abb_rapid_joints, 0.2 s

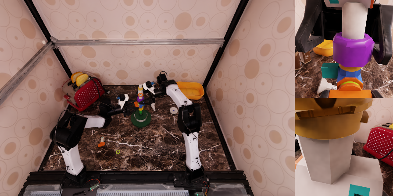R joints 22 128 117 -58 -80 -73, 408 -12 239, -21 97 -15, 97 23 7, 72. L joints -22 109 52 55 50 0, 390 14 186, 32 -95 -2, -95 -32 4, 46. Camera -131 -52 878, 64 -1 -77, -1 -100 1
T_ROB_R: MoveAbsJ [21.5,128.3,117.3,-57.9,-80.0,-73.2], vmax, fine, tool0;
T_ROB_R: g_MoveTo 71.7;
T_ROB_L: MoveAbsJ [-21.9,109.2,51.7,55.2,50.5,0.0], vmax, fine, tool0;
T_ROB_L: g_MoveTo 45.6;

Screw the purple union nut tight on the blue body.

T_ROB_R: MoveAbsJ [20.9,132.0,121.8,-71.1,-82.6,-81.7], vmax, fine, tool0;
T_ROB_R: g_MoveTo 73.1;
T_ROB_L: MoveAbsJ [-20.9,109.8,52.5,54.9,53.5,1.2], vmax, fine, tool0;
T_ROB_L: g_MoveTo 33.9;
